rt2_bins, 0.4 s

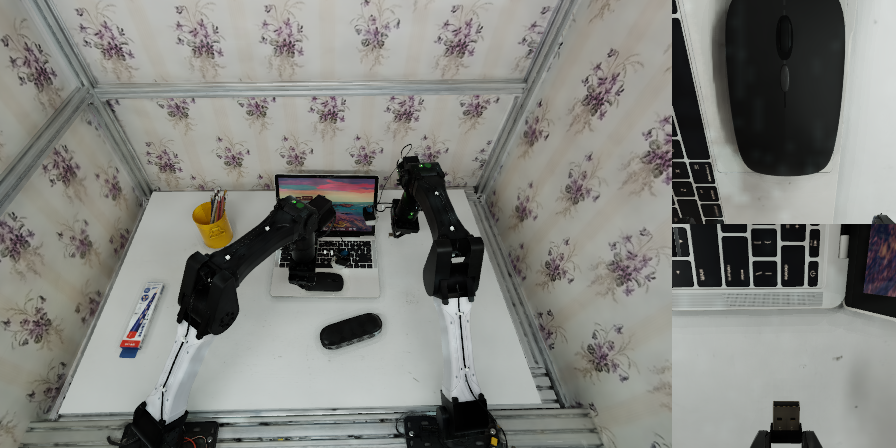R 492 -239 89, 8 13 -99, 100 -4 7, 13. L 373 19 76, 3 -1 -100, -100 5 -3, 79. Camera -130 -41 876, 64 -2 -77, -3 -100 1

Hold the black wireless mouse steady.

0 128 129 128 128 128 128 255 128 128 128 129 128 128 25
